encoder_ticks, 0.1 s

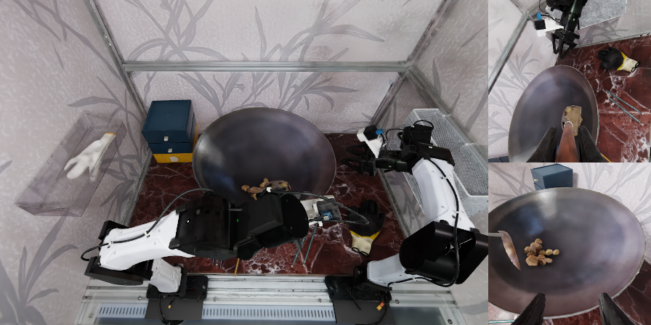R joints -17 86 83 -61 -61 -60, 350 -263 300, 48 76 -44, 84 -54 -1, 50. L joints -88 85 115 -67 -37 17, 109 -40 441, 61 -63 -48, -76 -30 -58, 19. Camera -117 70 881, 60 1 -80, 1 -100 -1
1856,3022,2991,1355,1359,1371,50,1044,3010,3357,1287,1626,2240,19

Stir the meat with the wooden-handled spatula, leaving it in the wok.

1856,3022,2991,1355,1359,1371,50,998,2994,3301,1281,1576,2191,0
